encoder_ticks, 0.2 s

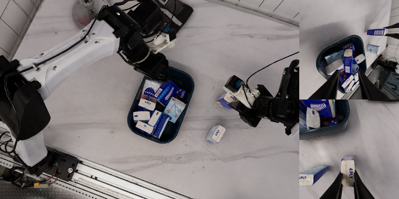R joints 5 103 73 -46 -27 -66, 363 -194 90, 17 47 -86, 96 -27 4, 19. L joints -24 118 99 -61 33 -8, 356 44 117, -9 -55 -83, -30 -78 55, 44. Camera 145 0 751, 20 7 -98, 34 -94 0
2103,3216,2873,1521,1738,1300,19,1770,3392,3174,1351,2418,1955,44

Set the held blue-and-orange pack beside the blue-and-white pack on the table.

2102,3232,2852,1524,1733,1287,15,1769,3394,3175,1338,2419,1958,44
